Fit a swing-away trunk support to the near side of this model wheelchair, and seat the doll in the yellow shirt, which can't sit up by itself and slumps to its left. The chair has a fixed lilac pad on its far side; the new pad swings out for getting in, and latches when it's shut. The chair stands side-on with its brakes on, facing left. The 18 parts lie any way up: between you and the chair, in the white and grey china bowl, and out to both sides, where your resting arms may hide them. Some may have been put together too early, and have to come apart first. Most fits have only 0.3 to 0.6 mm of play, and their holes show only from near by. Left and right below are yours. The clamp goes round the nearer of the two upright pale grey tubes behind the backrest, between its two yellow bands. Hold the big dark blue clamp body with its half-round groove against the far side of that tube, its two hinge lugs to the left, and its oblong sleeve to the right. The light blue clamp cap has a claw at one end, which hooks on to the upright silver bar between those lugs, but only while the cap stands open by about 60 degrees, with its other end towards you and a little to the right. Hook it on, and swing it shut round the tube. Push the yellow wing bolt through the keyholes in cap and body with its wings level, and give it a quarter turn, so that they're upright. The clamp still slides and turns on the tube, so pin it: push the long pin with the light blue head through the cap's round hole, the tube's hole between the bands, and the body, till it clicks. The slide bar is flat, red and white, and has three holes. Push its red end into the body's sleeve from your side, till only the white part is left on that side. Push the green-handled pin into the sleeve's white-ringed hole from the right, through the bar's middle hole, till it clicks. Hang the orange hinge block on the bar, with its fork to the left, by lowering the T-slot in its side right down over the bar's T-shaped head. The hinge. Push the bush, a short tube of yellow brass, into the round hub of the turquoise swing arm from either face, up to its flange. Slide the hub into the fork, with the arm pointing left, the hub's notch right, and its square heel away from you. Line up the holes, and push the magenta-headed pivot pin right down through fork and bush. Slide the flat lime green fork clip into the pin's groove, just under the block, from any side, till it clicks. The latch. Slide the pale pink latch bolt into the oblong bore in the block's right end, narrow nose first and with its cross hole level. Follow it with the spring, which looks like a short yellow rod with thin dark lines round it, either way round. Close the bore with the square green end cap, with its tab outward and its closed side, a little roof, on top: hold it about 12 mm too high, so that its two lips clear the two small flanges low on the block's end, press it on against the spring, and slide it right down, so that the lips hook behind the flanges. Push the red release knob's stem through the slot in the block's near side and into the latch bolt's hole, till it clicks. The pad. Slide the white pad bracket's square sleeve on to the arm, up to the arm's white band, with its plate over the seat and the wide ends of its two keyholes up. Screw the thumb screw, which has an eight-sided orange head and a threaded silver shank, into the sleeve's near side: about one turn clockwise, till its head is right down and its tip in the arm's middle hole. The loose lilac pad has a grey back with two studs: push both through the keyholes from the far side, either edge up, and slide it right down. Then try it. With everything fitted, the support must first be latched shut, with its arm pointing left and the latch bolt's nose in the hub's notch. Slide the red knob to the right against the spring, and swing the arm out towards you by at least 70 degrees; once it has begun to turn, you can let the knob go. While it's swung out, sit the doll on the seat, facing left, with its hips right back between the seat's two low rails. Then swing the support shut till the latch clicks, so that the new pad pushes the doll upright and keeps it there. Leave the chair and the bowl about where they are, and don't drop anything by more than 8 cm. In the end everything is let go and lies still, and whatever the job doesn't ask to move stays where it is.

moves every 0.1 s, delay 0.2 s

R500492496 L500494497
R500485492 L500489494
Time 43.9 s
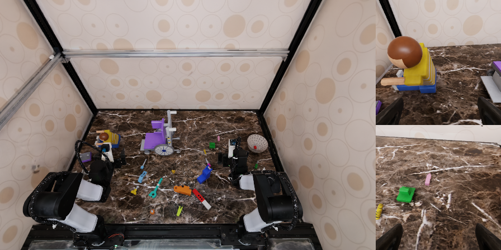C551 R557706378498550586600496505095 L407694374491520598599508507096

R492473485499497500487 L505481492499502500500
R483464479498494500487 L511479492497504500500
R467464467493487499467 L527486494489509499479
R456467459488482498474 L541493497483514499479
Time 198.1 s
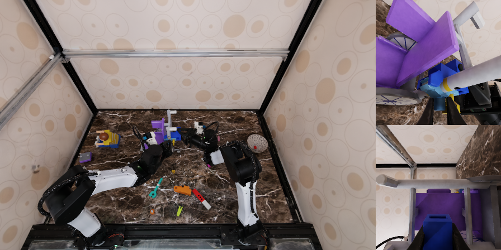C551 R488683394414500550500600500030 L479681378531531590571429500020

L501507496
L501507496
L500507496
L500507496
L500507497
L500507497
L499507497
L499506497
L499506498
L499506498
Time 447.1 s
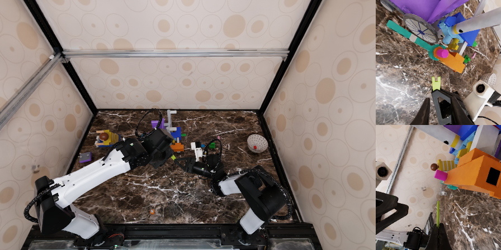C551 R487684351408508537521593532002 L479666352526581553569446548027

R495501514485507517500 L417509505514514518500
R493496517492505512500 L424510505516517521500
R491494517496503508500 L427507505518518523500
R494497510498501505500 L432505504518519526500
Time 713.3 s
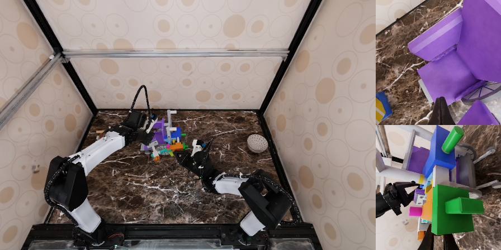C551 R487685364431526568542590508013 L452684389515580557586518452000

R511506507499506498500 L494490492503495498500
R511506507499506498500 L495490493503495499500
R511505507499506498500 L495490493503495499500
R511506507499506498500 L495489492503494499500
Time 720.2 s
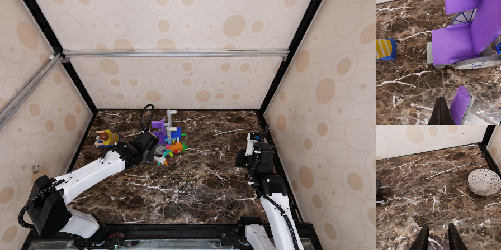C551 R563668354498561579599509495027 L452682362487577562599516502000

R505509498495499494500 L496507475496484503500
R504507499496500496500 L495507478497486503500
R504506500497500497500 L494506480497488504500
R504505501497500498500 L494506482496489504500
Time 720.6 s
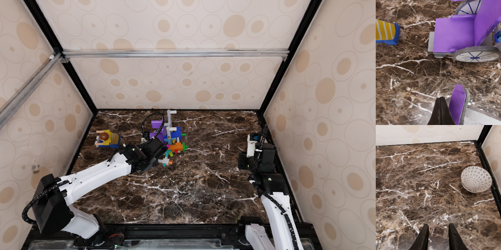C551 R565669353501564577600503497027 L455682356480578559598514514000

R503504501 L493506485496491504500
R502502500 L492505487497493505500
L490505489497495505500
L490505491497497505500
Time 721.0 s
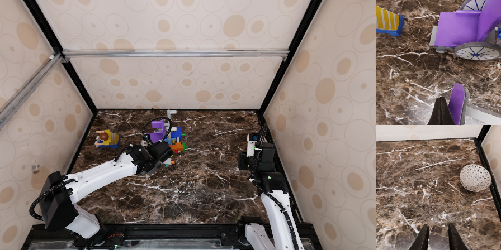C551 R565670353502566575600501497027 L456682353476579557597513522000

L489504493497498505500
L490504494497499505500
L490504494497499505500
L490504494497499505500
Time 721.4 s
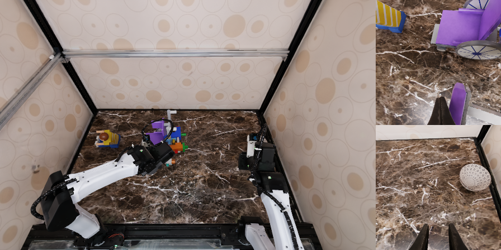C551 R566670353502566575600501497027 L456682352475579556596513524000

L491503495498499505500
L493503496498500504500
L495502498499500503500
L496501499
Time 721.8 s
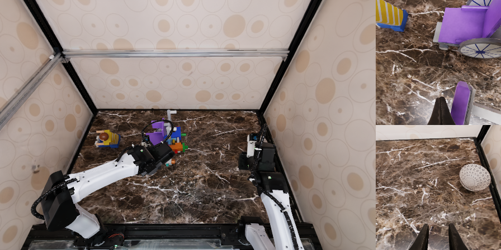C551 R566670353502566575600501497027 L455683351473579555596515525000

L498501500
L498501500
hold
hold
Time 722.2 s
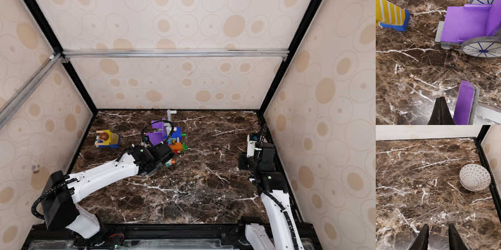C551 R566670353502566575600501497027 L454683351472579554595517525000

hold
hold
hold
hold
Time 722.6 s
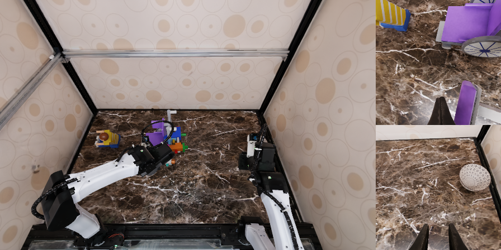C551 R566670353502566575600501497027 L454683351471579554595518525000

L495500502500501500500
L490500503501502500500
L494492497
L500481494502502498500
L506474492502501497500
L507472491502501497500
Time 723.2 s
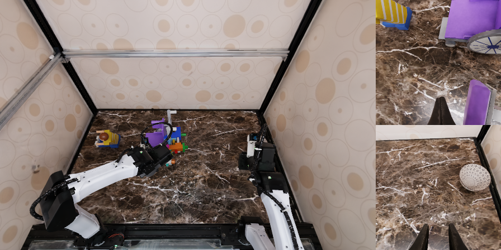C551 R566670353502566575600501497027 L452685350470579553595521523000

L506475492502500497500
L503480492502499497500
L501484494502498497500
L500486497502498497500
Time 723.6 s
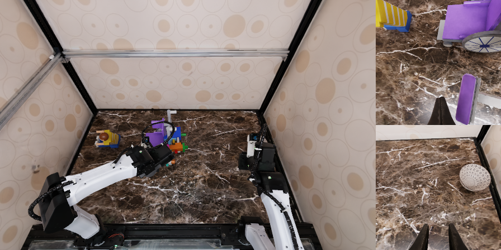C551 R566670353502566575600501497027 L454680348471579554596521521000

L501487499503498496500
L501487500503499496500
L502488500503499496500
L502488500503499496500
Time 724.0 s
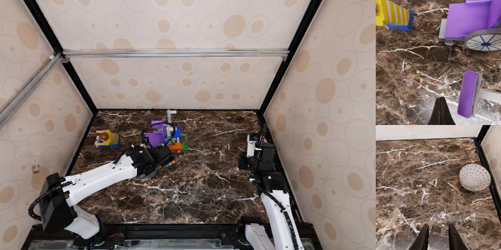C551 R566670353502566575600501497027 L453680347470579553595522521000

L502489500503499496500
L501493500502500497500
L501497500
hold
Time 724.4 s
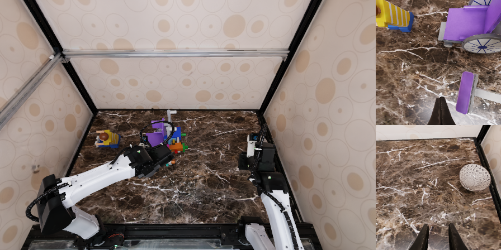C551 R566670353502566575600501497027 L454677347472579555596518523000

hold
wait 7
L504492496501499497514
L508483492503498493508
L511475494510496481515
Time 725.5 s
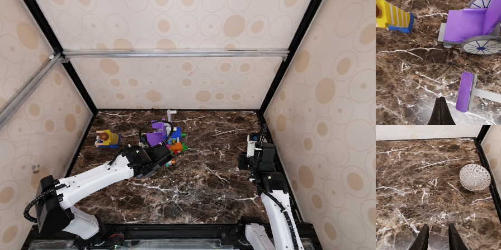C551 R566670353502566575600501497027 L454676347473579556596517523004

L509472497515494470509
L505468503519491459525
L506467509521490452519
L496469524517488452540
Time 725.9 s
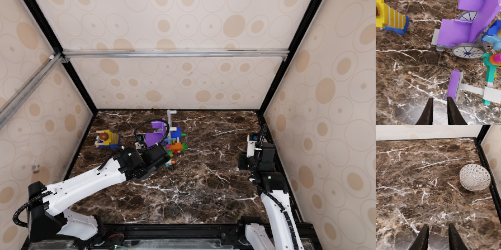C551 R566670353502566575600501497027 L456667345488575565596492526027

L485470539512486453533
L472476547506487462531
L468483547502491470515
L463491541497496478507
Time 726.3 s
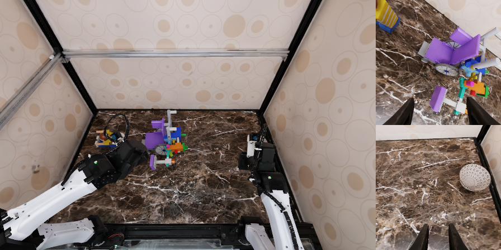C551 R566670353502566575600501497027 L449658352504565576580453537071

L459494537495499483500
L455493534495500484500
L453492532495501484500
L447496530492501483500
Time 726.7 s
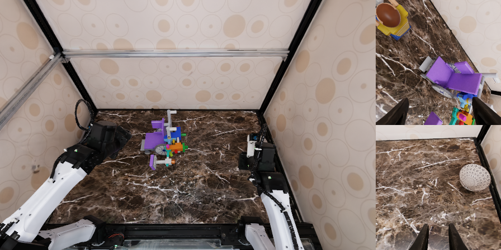C551 R566670353502566575600501497027 L429656365504567575560439551081

L444499531490500481500
L443508532487499477500
L444516533484498474500
L453530533481497471500
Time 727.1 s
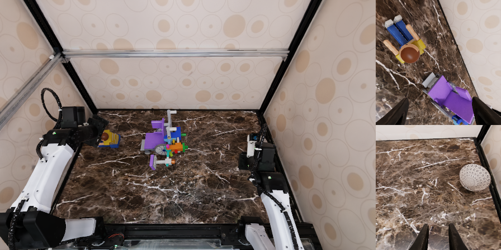C551 R566670353502566575600501497027 L405655377505572569543436564082

L462540532478496470500
L476553527475495470500
L483560524473493470500
L490567516472491471500
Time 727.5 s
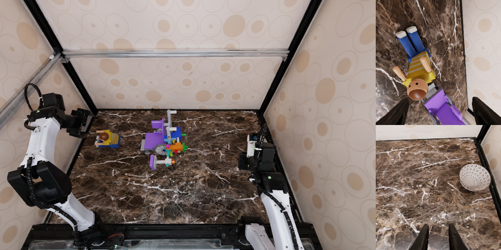C551 R566670353502566575600501497027 L384664391516582555521443579081

L492569510472490472500
L496567501473489474500
L498562497475489476500
L503552494480490480500
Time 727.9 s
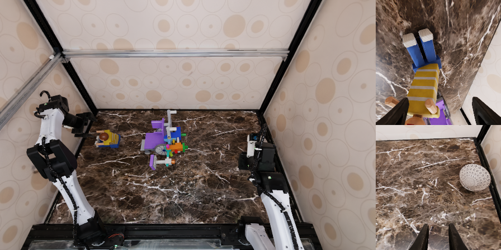C551 R566670353502566575600501497027 L377686400532589534503463593081

L506544493483491482500
L510532496489494486500
L511524502494495489500
L510514501496496491500
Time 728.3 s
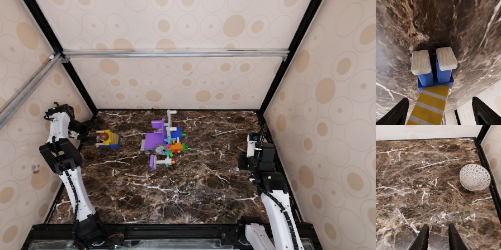C551 R566670353502566575600501497027 L375704400541589520492482598081

L508508500498497493500
L507508499498497493500
L507508499498498493500
L507507499498498493500
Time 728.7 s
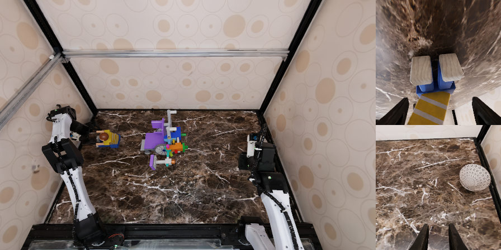C551 R566670353502566575600501497027 L375707401543588519489484598082

L507505499498498493500
L506506498498498494500
L504505498498499496500
L502503497498499497500
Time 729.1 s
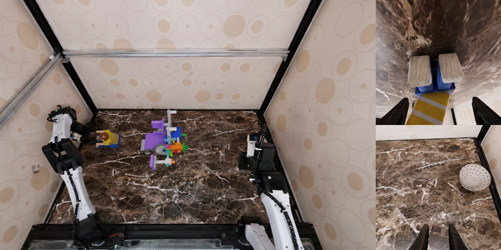C551 R566670353502566575600501497027 L377707401546587519488485598082

L501502498
L500501498
hold
L499497500
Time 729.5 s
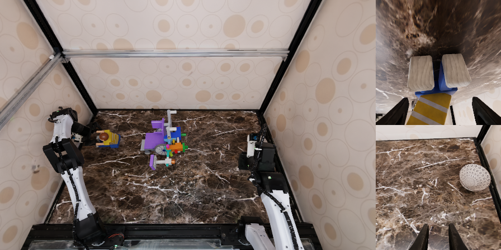C551 R566670353502566575600501497027 L378709401549586517487488598082

L499497501
L499498501
hold
hold
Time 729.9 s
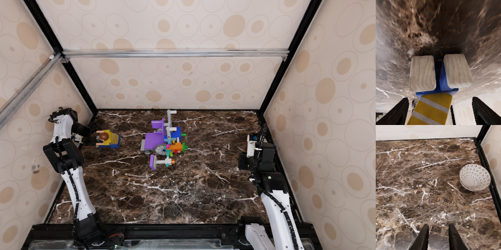C551 R566670353502566575600501497027 L378708401549586517487488598082

hold
L504507501499501501500
L508513502
L507514501
L509516502498500502500
L508509505
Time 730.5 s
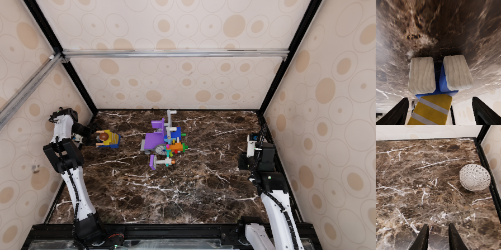C551 R566670353502566575600501497027 L378710400549586517486489598082

L506506506500500504500
L504505504500500503500
L502502504501500503500
L502505503500500503500
